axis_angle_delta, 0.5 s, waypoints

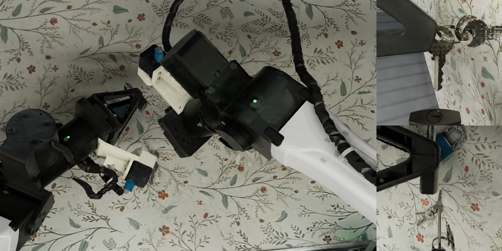R 267 5 136, 5 44 -90, 59 -74 -33, 1. L 313 66 130, 56 -74 -37, -23 29 -93, 32. Camera 164 8 760, 16 -4 -99, -9 -100 3

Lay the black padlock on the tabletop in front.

right position: -0.1 0.4 0.1; rotation: 0.81 -0.17 0.56 0.9; gripper: 0.0
left position: -0.2 -0.3 -0.1; rotation: 0.45 -0.43 0.79 0.4; gripper: 0.0
